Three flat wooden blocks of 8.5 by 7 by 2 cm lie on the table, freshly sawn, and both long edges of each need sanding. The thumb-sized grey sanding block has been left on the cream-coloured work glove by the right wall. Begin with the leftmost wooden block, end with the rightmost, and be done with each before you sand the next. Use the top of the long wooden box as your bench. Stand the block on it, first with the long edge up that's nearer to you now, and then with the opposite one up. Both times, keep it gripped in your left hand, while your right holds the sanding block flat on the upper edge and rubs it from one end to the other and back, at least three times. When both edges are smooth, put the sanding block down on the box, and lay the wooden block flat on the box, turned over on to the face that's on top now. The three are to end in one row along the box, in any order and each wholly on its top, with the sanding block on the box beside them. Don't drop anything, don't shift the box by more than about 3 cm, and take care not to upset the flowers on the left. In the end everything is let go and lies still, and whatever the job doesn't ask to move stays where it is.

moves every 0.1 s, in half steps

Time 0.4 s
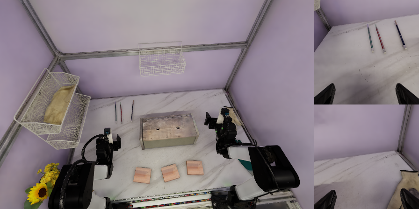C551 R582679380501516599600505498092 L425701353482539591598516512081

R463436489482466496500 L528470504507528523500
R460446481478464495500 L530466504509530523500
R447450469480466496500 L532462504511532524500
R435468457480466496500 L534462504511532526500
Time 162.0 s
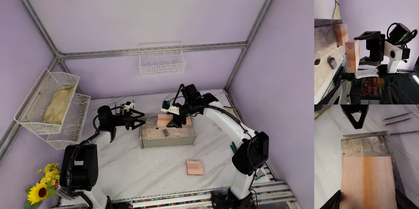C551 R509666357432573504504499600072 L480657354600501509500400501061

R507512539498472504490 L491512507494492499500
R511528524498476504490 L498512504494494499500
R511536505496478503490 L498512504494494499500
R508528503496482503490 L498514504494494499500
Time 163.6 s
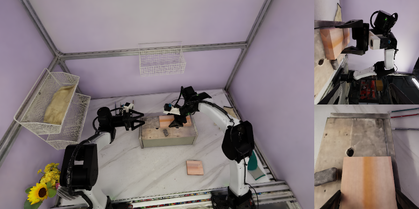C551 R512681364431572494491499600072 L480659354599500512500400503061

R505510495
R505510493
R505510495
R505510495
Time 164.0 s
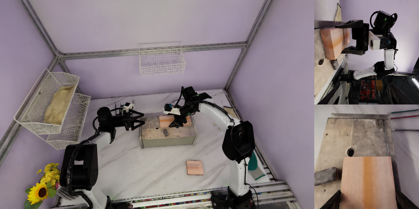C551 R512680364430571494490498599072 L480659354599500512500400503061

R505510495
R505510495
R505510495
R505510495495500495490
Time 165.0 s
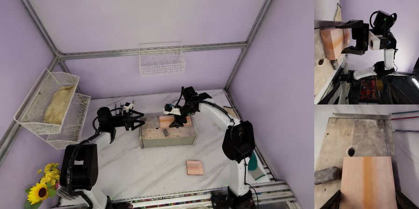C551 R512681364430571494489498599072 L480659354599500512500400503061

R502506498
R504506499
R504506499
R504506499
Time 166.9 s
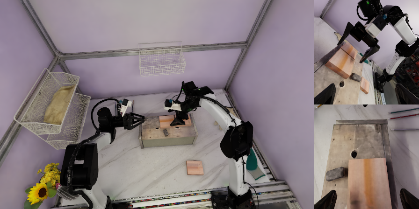C551 R513671364433574493491502600091 L480660354599501512510435425080

R506404483505498507500 L500494500613500512500
R514410470 L500496500609500512500
R518404466503498504500 L500496500609500512500
R528416451507500505500 L500496498611500512500
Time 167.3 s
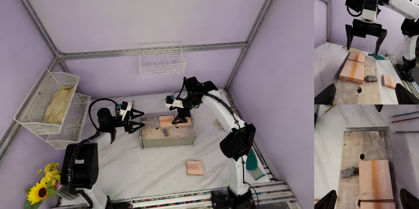C551 R515663361434574491492505600091 L480660354599501512512481403080

R542434437511500505500 L500496498611500512500
R550452424511502505500 L500496498611500512500
R549452430519502508500 L500498500611500514500
R542456443527500511500 L500498498609500514500
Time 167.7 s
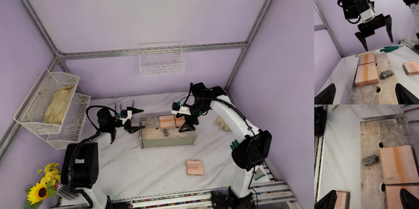C551 R524663347437576487494512599091 L480660354599500513512534407080

R537470446527500511500 L500498498607500514500
R537482450527500511500 L500496498607500512500
R534486452529498512500 L500494498607500512500
R534486454529498512500 L500494498607500512500
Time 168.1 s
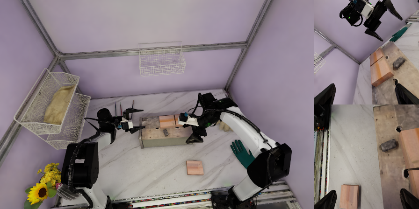C551 R532668335438577488497513599091 L480659355599500513508577436080

R534486456531498512500 L500498498607500514500
R534488454529496512500 L500500498607500514500
R534492454529496512500 L500500500605502513500
R534494454527496509500 L496498503575498510500
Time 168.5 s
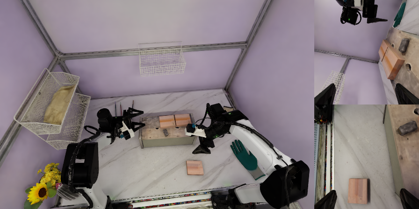C551 R539673324438578490499512599091 L480660355599500513503599483080

R534498452527496509500 L493496509546496506500
R532500452527496509500 L490496513520494503500
R530510455527496509500 L493496511508496501500
R527520461525496507500 L493496511
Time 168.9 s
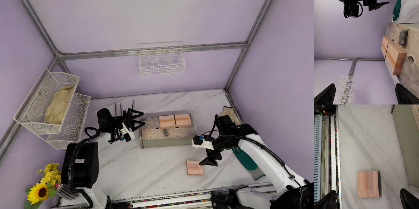C551 R546679313438578492501510599091 L480660355599500513501600498080

R526526467525496507500 L493496511
R516538484525496507500 L495494509
R508546497525496507500 L495494509
R499548510525494507500 L495494509
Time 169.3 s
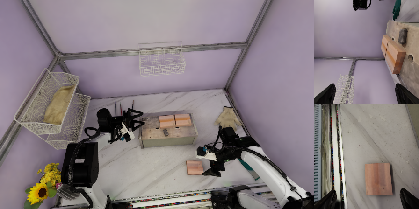C551 R551690305439579492502512599091 L479660355599500514501600498080

R495526522527496507500 L497494508
R492516531529496508500 L499496506
R490510535531496508500
R490512531527496507500
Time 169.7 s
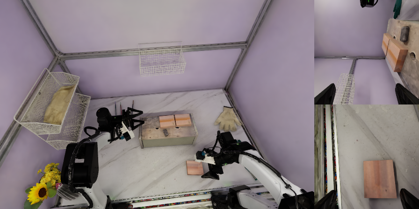C551 R551698305439579494503510599091 L479659356599500515501600498080

R490508529525496507500
R490502531523496509500
R488498531523496509500
R488496529521496509500
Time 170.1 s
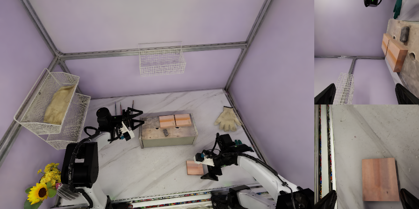C551 R551703305440579495503509600091 L479659356599500515501600497080

R489494527521496509500
R489494527519496508500
R489494525519496508500
R489490525519496508500
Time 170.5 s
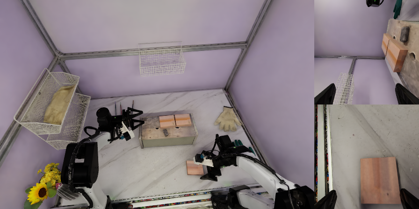C551 R551705305439579495503508600091 L479659356599500515501600497080

R489484525519496508500
R489480525519496508500
R489478525517496508500
R489478523517496508500
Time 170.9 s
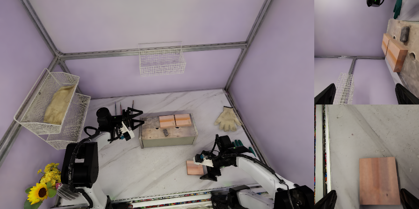C551 R551706305439579496503507600091 L479659356599500515501600497080

R489478521517496508500
R489478521515496508500
R490480517513496508500
R492482513509498505500
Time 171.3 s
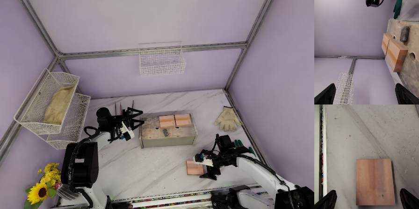C551 R551705307438579499502502600091 L479659356599500515501600497080

R493484509507498505500
R495486507505498505500
R498492504
hold
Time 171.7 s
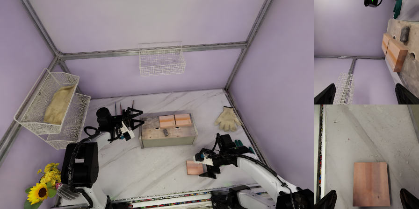C551 R550703308436577501500499600091 L479659356599500515501600497080

hold
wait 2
R500512502
R499522506
R499540510
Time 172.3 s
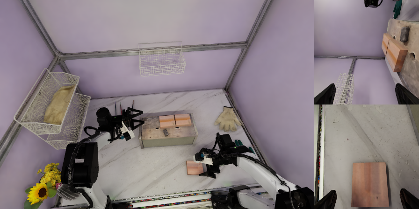C551 R550704309436577501500499600091 L479659356599500515501600497080

R499550508
R500548502
R500544498
R500538500
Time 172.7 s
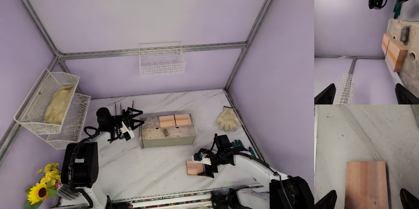C551 R550709311436577501501499600091 L479659356599500515501600497080

R501536496
R501534492
R501532492
R503532490
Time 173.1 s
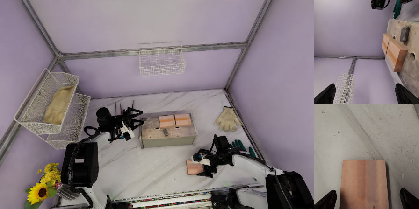C551 R549713311436577502501498600091 L479659356599500515501600497080

R501534490
R502528488
R502522488
R502516488
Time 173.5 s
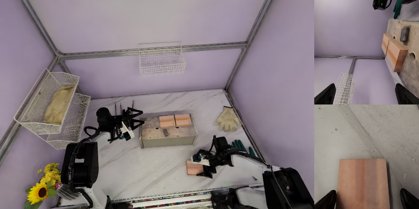C551 R549715312436577502501497600091 L479659356599500515501600497080

R502516486
R502516484494500497500
R502516482494500497500
R504514484494500497500
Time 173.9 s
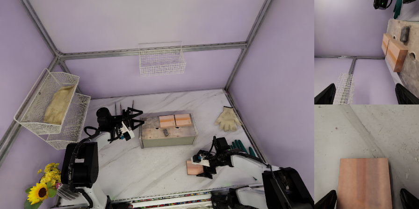C551 R550716311436577502501498600091 L479659356599500515501600497080

R503508492
R502504498
hold
hold
hold
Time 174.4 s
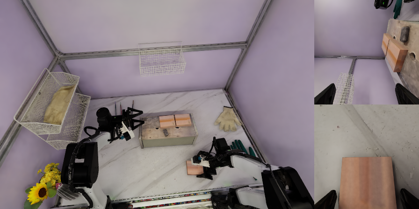C551 R550716310436577501501499600091 L479659356599500515501600497080

R502500500500500500460
R502500500500500500460
R500500500500500500460
R500500500500500498460
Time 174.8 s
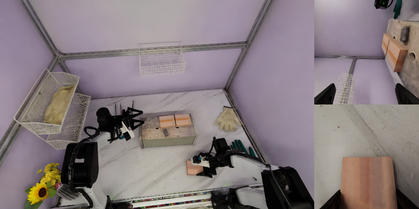C551 R550716310436577501501500600072 L479659356599500515501600497080

R500500500500500498460
R502500502500500498460
R500490502
R500478502
R498454504
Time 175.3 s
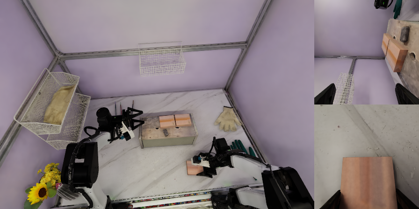C551 R550716310437578500501500600072 L479659356599500515501600497080

R493432505
R491410505
R492402499498504502490
R495420493494504501490
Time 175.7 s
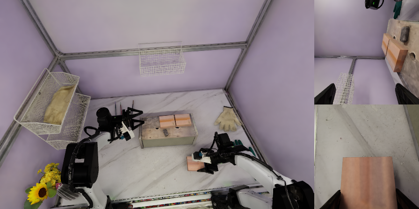C551 R549704312437577504500496600072 L479659356599500515501600497080

R493420491492504501490
R491418491492504501490
R488404497494506501490
R476402511496506501490
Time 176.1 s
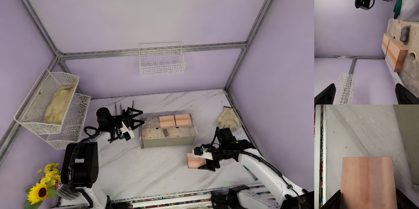C551 R547692313437577503502497600072 L479659356599500515501600497080

R465410518496508501490
R459420525494508499490
R471448519492508499490
R468450526494510499490 L504500497
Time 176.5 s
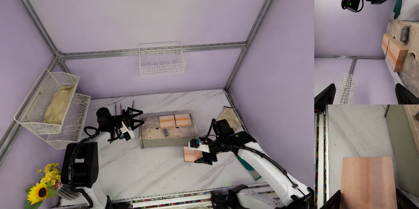C551 R542681316437578503503498600072 L479659356599500515501600497080

R464448532496510499490 L511500493500502500500
R448434542498510502490 L515500492
R461444537500508502490 L511500491500502500500
R461446537500510502490 L520500486500506500500
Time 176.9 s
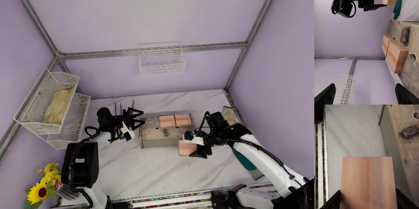C551 R535674321438578504505499600072 L480659356599500514501600498080

R459446537500510502490 L528500483498508500500
R448434546500508502490 L535500478498510500500
R461444535502508502490 L529500481498508500500
R461446535502508502490 L531500480498510500500
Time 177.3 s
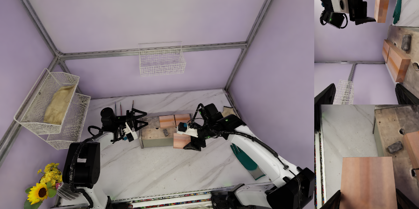C551 R528667327438578505507499600072 L484659354600500509501600498080

R459446535500508502490 L537500475498512500500
R446436546500508502490 L548500468498514500500
R459448537502508502490 L537502475498510500500
R452466530502508502490 L544502467498514500500
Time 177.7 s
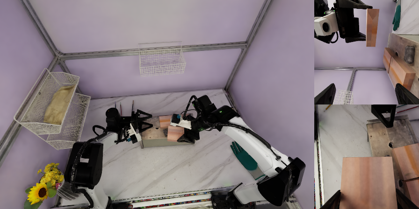C551 R521660333438578507510499600072 L491659350600499503501600499080

R448480528500508500490 L549502464496516501500
R439482535500506502490 L556502459496518501500
R454482530502506502490 L542502467496514501500
R475480521503506504490 L532498472498510500500
